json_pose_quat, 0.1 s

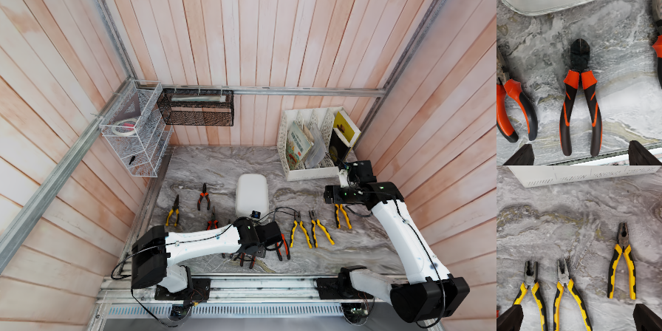R 283 -284 215, 49 0 -87, 0 -100 0, 85. L 132 53 100, 28 -4 -96, -23 -97 -3, 72. Camera -121 73 892, 63 -1 -78, -1 -100 1
{"right": {"position": [0.283, -0.284, 0.215], "rotation": [0.001, -0.968, 0.000, -0.252], "gripper": 0.085}, "left": {"position": [0.132, 0.053, 0.100], "rotation": [0.002, 0.983, -0.117, 0.142], "gripper": 0.072}}

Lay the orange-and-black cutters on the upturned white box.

{"right": {"position": [0.284, -0.283, 0.215], "rotation": [0.002, -0.968, 0.000, -0.251], "gripper": 0.086}, "left": {"position": [0.134, 0.053, 0.091], "rotation": [0.006, 0.983, -0.117, 0.143], "gripper": 0.073}}
